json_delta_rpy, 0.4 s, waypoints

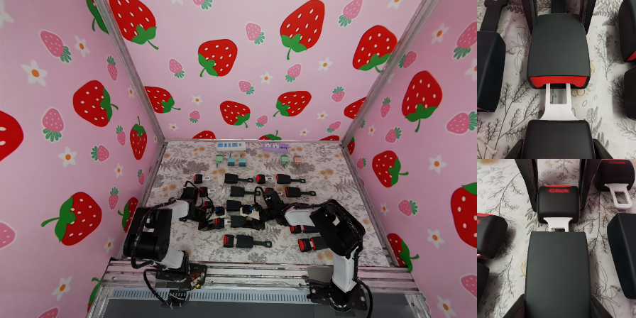R 235 75 21, -13 83 -54, 99 15 -1, 47. L 217 195 19, 11 -69 -71, -99 -15 -1, 53. Camera -108 49 903, 62 9 -78, 13 -99 -1

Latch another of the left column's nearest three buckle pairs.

{"right": {"position": {"x": 0.1, "y": 0.0, "z": 0.0}, "grip": 0.37}, "left": {"position": {"x": -1.4, "y": -10.7, "z": -1.1}, "rotation": {"roll": -0.7, "pitch": 1.2, "yaw": 0.7}, "grip": 0.42}}
